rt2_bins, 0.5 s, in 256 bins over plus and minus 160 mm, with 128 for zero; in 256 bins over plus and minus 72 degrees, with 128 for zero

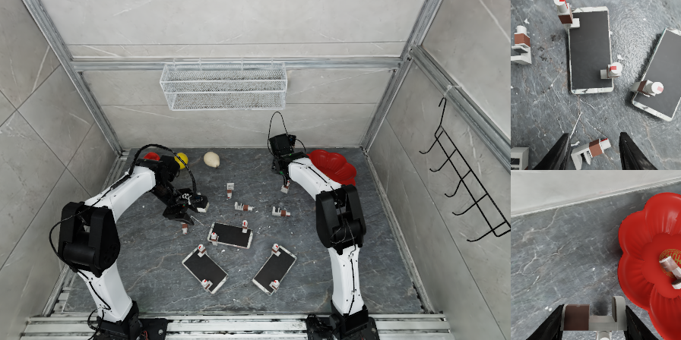R 539 -183 113, 62 -15 -77, -25 -97 -1, 54. L 323 155 110, -12 -46 -88, -97 26 0, 43. Camera -122 -57 879, 65 0 -76, -1 -100 0

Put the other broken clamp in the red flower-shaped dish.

0 155 27 106 128 126 86 220 128 128 128 128 128 128 135
